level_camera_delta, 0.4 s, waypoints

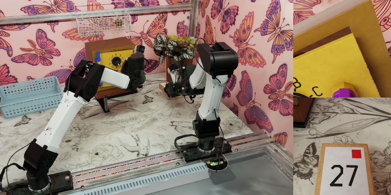R 112 619 1137, -41 45 80, 89 -1 46, 48. L -90 506 1199, -30 0 95, 87 41 27, 8. Camera 715, 0 51 86, 100 0 0

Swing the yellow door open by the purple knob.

R500500500500500500457 L499499485500513501492
